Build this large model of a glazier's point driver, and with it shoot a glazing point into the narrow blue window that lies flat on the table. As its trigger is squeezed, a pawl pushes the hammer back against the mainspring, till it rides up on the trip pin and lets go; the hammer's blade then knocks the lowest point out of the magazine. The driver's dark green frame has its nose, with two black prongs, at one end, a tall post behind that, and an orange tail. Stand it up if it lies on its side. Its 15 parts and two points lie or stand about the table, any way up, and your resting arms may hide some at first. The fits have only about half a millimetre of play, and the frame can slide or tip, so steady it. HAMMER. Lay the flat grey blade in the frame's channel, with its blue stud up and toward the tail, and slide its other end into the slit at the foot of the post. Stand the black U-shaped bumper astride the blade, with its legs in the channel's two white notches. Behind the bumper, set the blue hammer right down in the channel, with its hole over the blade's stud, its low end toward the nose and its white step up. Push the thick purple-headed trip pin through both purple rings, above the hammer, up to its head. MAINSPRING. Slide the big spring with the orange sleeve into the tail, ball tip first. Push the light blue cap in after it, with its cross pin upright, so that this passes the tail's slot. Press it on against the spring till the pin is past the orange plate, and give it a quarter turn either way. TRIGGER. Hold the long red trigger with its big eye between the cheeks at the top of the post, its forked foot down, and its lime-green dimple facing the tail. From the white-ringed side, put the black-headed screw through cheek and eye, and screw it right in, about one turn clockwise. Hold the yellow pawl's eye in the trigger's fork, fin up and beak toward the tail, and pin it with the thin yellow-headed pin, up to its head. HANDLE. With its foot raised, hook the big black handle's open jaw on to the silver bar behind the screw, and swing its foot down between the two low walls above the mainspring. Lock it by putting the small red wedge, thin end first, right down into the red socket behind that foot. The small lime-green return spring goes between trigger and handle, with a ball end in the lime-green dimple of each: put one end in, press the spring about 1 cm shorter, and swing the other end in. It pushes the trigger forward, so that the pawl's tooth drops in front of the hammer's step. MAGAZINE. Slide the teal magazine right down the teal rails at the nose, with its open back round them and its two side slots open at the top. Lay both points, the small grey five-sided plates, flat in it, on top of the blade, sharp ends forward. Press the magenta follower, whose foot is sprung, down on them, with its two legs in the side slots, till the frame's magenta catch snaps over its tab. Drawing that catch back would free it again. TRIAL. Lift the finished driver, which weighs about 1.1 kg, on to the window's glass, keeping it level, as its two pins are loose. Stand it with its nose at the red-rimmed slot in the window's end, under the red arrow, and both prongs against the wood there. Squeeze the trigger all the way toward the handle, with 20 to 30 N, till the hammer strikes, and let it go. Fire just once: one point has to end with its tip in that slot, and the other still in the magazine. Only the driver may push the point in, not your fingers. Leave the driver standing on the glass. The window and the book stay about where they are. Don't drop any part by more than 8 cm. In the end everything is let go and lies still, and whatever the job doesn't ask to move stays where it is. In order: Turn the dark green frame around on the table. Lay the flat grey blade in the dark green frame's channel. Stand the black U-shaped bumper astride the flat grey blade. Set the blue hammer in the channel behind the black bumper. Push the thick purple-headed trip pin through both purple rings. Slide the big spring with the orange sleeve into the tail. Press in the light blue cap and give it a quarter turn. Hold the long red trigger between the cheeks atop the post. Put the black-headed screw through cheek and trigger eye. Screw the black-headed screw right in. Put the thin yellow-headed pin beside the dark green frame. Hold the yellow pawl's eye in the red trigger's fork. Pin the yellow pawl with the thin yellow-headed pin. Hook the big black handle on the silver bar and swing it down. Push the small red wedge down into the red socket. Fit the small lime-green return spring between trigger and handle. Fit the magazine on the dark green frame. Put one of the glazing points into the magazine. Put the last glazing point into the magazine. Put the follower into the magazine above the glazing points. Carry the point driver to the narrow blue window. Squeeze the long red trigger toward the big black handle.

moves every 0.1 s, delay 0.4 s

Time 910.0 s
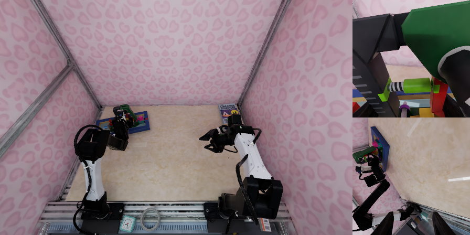C550 R535670349431568524553570452053 L406694417470509595595512529080

L498500499500502500492
L498500499500502500493
L499500499499503500492
L499500499499503500494
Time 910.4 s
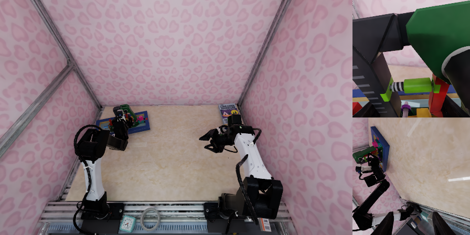C550 R535670349431568524553570452053 L406694417470509595595512529077

L499500499500503500493
L500501498499503500494
L500500498499503500494
L500500498499503500494
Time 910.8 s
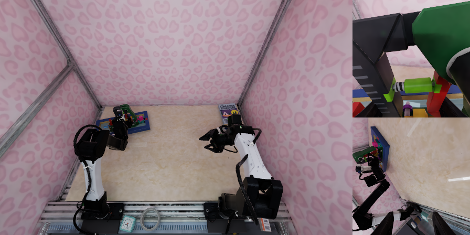C550 R535670349431568524553570452053 L405694417469509595595512529070

L500501498499503500494
L500501498499503500494
L500501498499503500504
L499501498499503500500
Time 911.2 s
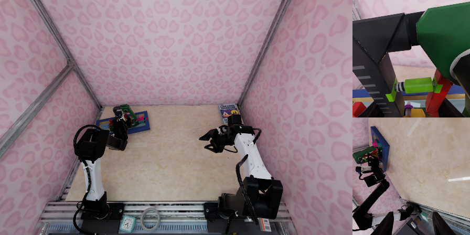C550 R535670349431568524553570452053 L405694417469509595595512530068

L499501498499503500500
L499501498499503500500
L499501497499503500500
L499501497499503500500
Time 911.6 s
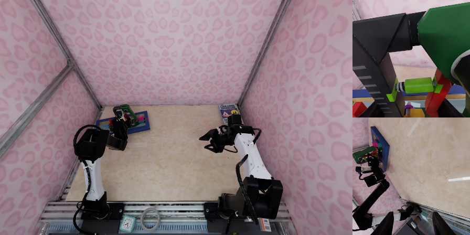C550 R535670349431568524553570452053 L405694417469509595595512530067

L499501497
L500501497
L500501497
L500501497499501500504
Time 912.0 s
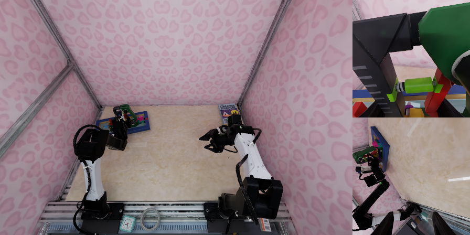C550 R535670349431568524553570452053 L405694417470509595595512529066

L499501497
L500501498
L499501498
hold
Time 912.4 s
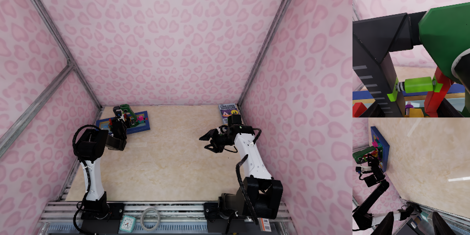C550 R535670349431568524553570452053 L405694417472509596596512526065

hold
hold
hold
hold
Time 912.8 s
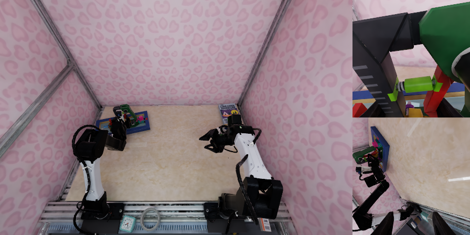C550 R535670349431568524553570452053 L405694417473509596596513526065

L501501500500499499490
L503501500
L504501500500500499491
L503501500500500499493
L503501500500500499493
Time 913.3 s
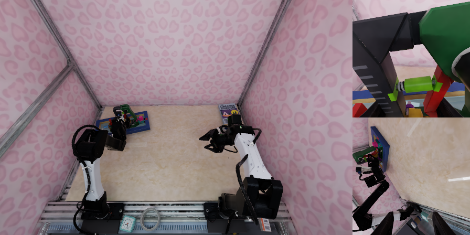C550 R535670349431568524553570452053 L404694416473510596596513526063

L503501500
L503501500
L503501500
L503501500
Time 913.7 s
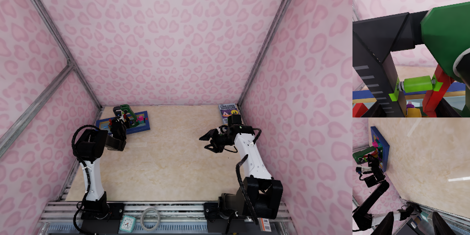C550 R535670349431568524553570452053 L404694416473510596596513526062

L503501500
L503501500
L503501501
L503501501
L503500501
L502501501
L502501501
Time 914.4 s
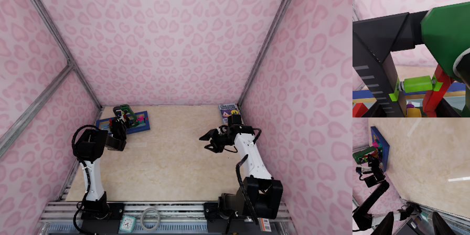C550 R535670349431568524553570452053 L404694416472510596596513527062

L502500501
L502501501
L503501501500500499509
L504501501
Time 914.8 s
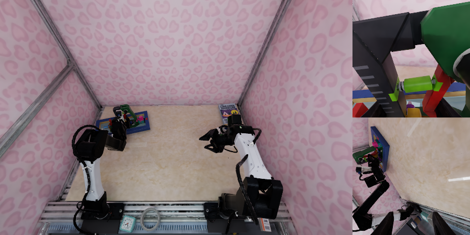C550 R535670349431568524553570452053 L404694416472510595595513527062

L504500502500500499514
L505500502
L504500502
L501499503
L502499503
L502499503
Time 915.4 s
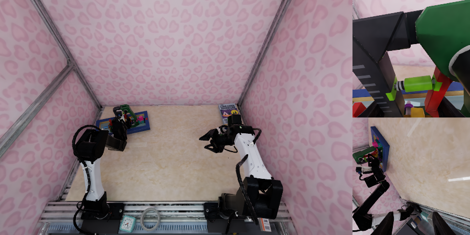C550 R535670349431568524553570452053 L406694416472510595595513527076

L502499504501501499509
L503499504501501499509
L501499504501501500512
L498498503501500500507
